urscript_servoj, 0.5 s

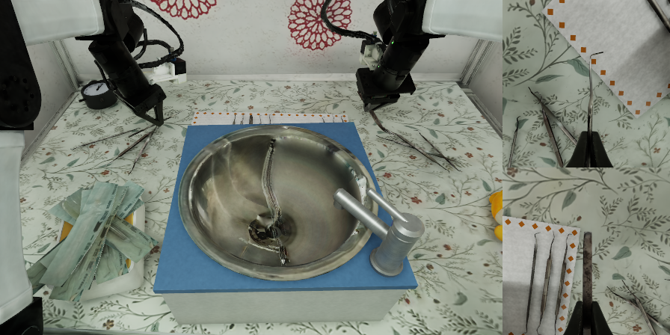R joints 9 128 111 -55 0 1, 510 -230 86, 34 3 -94, 12 -99 1, 8. L joints -3 130 112 -65 12 40, 469 241 77, 13 -22 -97, -71 -70 6, 3. Camera -71 13 486, 70 3 -72, 3 -100 -2
servoj([0.1495, 2.2388, 1.9354, -0.9604, -0.0065, 0.0213]) # right
rq_move(234) # right
servoj([-0.0556, 2.2622, 1.9556, -1.1280, 0.2057, 0.6950]) # left
rq_move(247) # left

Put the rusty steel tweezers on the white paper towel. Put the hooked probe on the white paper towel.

servoj([0.3392, 2.3819, 2.1960, -1.0972, 0.0920, 0.3395]) # right
rq_move(255) # right
servoj([-0.2502, 2.3132, 2.1159, -1.1115, 0.0167, 0.0361]) # left
rq_move(255) # left
